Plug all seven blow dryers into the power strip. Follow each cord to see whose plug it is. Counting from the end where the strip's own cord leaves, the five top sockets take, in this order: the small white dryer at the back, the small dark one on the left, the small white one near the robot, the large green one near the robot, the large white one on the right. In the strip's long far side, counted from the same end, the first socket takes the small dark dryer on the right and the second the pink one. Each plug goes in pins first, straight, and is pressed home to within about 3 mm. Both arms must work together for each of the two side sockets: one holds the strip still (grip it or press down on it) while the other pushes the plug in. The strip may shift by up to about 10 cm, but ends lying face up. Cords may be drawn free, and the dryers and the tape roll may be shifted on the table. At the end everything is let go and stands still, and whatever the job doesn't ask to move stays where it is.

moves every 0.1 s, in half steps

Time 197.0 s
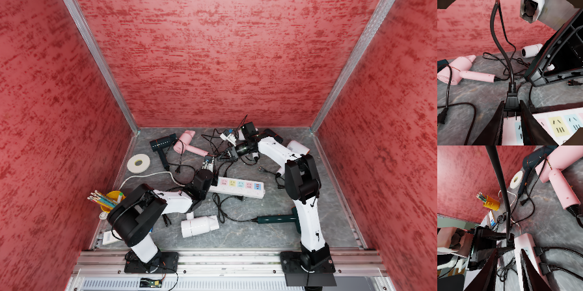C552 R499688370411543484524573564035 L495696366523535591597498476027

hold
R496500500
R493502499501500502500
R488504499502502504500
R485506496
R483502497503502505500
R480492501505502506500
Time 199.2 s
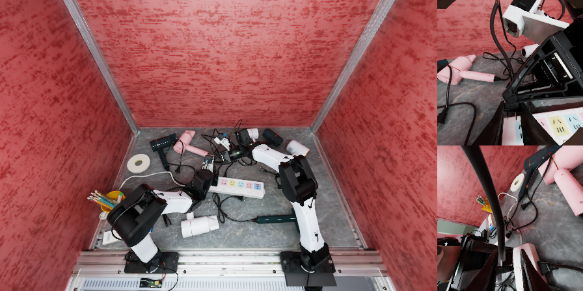C552 R491693369409539487522573565035 L495696366523535591597498476027

R498490501
R498490501
R497490499
R499492498
R500492500
R500492500
R500492500
R500492500500500500466
R500492500500500500466
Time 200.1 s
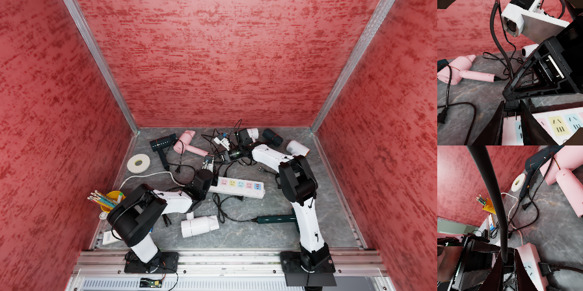C552 R490692369409539486521573565014 L495696366523535591597498476027

R501494502502500499486
R502494504502502499488
R502494504502502499488
R502496504502502499488
R502496504
R502496504
R502496504
R501496502
R501496502
R501496502
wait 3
L500502500498498501516
L500504500498498501516
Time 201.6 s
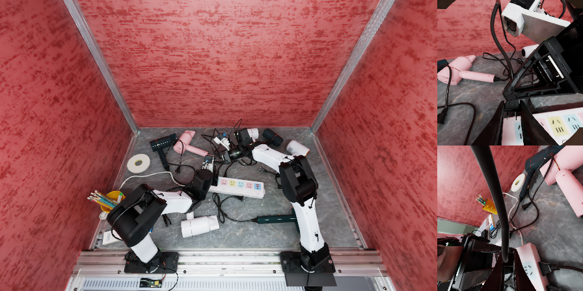C552 R490692369409539487522573565013 L495695366524535591597498476027

L498504501498498501514
hold
R498500496
R497500495
R497500495 L491494478
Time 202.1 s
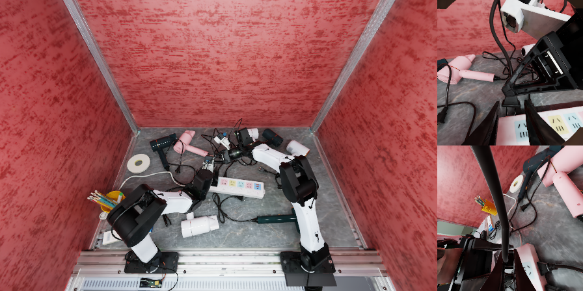C552 R490692370409540489524572566013 L495696366523536590597498476041

R500500496 L485490452
R500500496 L482492442503508514500
R500500496 L479498445505514527500
R498502496 L480512465504520538500
L484522472504524547500
